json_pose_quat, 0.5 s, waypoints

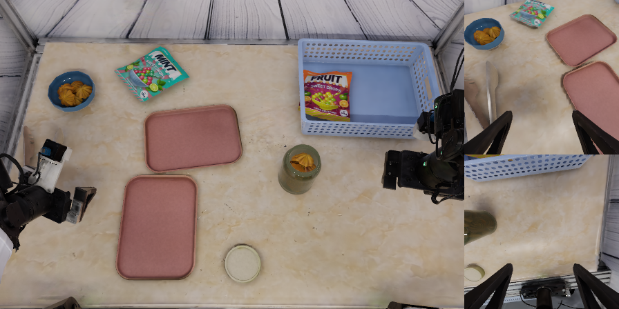R 268 -337 170, 16 -3 -99, -18 -98 0, 86. L 283 342 108, 61 -27 -75, -40 -92 1, 86. Camera 6 12 856, 42 -1 -91, 0 -100 1
{"right": {"position": [0.268, -0.337, 0.170], "rotation": [0.009, 0.993, -0.088, 0.081], "gripper": 0.086}, "left": {"position": [0.283, 0.342, 0.108], "rotation": [0.079, 0.916, -0.186, 0.347], "gripper": 0.086}}

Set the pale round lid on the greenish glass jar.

{"right": {"position": [0.267, -0.337, 0.170]}, "left": {"position": [0.196, 0.158, 0.103], "rotation": [0.114, 0.863, -0.437, 0.228]}}
